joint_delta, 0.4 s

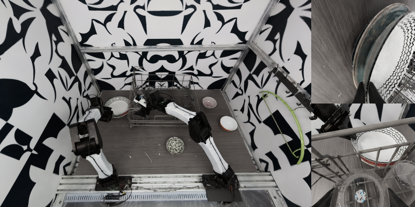R joints 41 141 122 -19 -35 -20, 435 185 131, 13 85 -51, 98 -19 -5, 68. L joints 19 105 70 -25 18 -64, 431 383 76, 52 -18 -84, 82 -18 54, 4. Camera -120 67 885, 63 -1 -78, -2 -100 0

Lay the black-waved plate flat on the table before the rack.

R500500500500500500459 L499464512505509509496
